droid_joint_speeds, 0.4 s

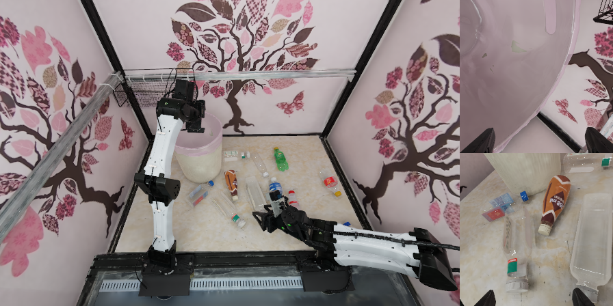R joints 66 46 16 0 18 31, 164 -72 136, 62 62 -47, 54 -78 -31, 65. L joints -13 122 151 -75 7 -95, 491 167 359, 65 -27 -71, 72 -7 69, 78. Camera -153 53 868, 66 0 -75, -2 -100 -1

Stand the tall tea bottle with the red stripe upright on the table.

[0.22, 0.19, -0.04, 0.26, 0.06, 0.09, 0.27, -0.01, -0.19, -0.21, 0.11, 0.01, -0.05, 0.03]
